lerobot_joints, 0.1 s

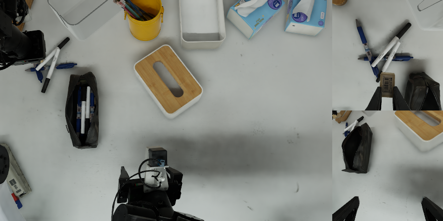R joints 75 93 59 -24 35 66, 189 42 125, 68 28 -68, 11 -95 -28, 88. L joints 2 129 121 -74 3 -5, 469 316 112, 13 -4 -99, 12 -99 5, 14. Camera 153 6 868, 23 -2 -97, 0 -100 2
{"right_j1.pos": 75.3, "right_j2.pos": 92.5, "right_j3.pos": 58.9, "right_j4.pos": -24.1, "right_j5.pos": 35.4, "right_j6.pos": 65.5, "right_grip.pos": 99, "left_j1.pos": 2.5, "left_j2.pos": 129.4, "left_j3.pos": 120.9, "left_j4.pos": -73.9, "left_j5.pos": 2.5, "left_j6.pos": -5.1, "left_grip.pos": 16}

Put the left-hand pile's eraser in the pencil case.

{"right_j1.pos": 75.3, "right_j2.pos": 92.5, "right_j3.pos": 58.9, "right_j4.pos": -24.1, "right_j5.pos": 35.4, "right_j6.pos": 65.5, "right_grip.pos": 100, "left_j1.pos": 2.3, "left_j2.pos": 127.0, "left_j3.pos": 121.5, "left_j4.pos": -74.4, "left_j5.pos": 2.7, "left_j6.pos": -5.3, "left_grip.pos": 7}
